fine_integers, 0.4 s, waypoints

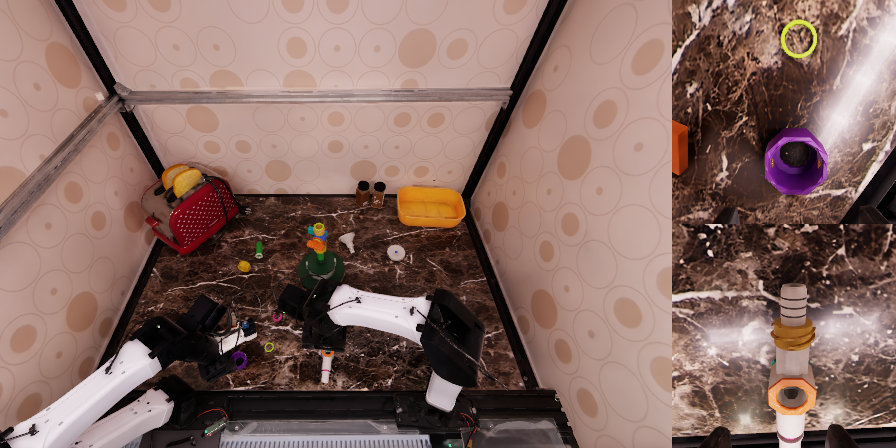R 138 -32 81, 0 1 -100, -11 -99 -1, 49. L 112 211 70, 14 -23 -96, -87 -49 -1, 59. Camera -131 -52 878, 64 -1 -77, -1 -100 1
13776,-3176,8066,-31258,1666,-40,4917,11190,21063,6964,25847,-15088,3532,5898

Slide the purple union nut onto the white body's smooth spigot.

13951,-3145,5875,-31073,1673,-247,4900,12379,20063,4926,25688,-15185,3935,5944
